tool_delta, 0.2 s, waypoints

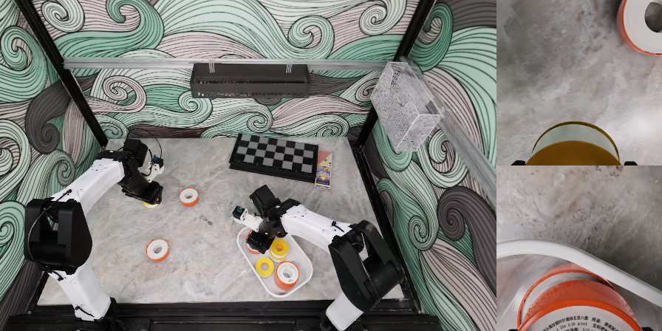R 36 835 396, -27 95 17, 49 -2 87, 67. L -325 780 511, 7 98 18, 93 0 -36, 57. Camera 888, 0 77 64, 100 -1 0

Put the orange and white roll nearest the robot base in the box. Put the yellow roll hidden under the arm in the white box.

R501497502503502499513 L491570491497503514488
